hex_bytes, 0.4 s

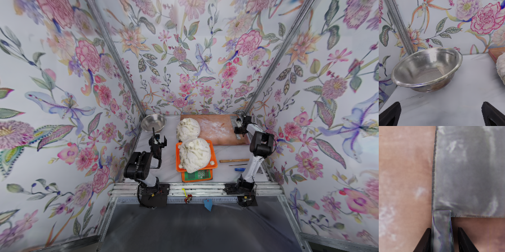R 466 853 615, -2 90 43, 100 0 4, 31. L -266 762 494, -17 9 98, 97 20 15, 93. Camera 893, 0 78 63, 100 0 0

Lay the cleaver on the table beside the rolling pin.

8537F674781880C7FDFFF800800800800800800000
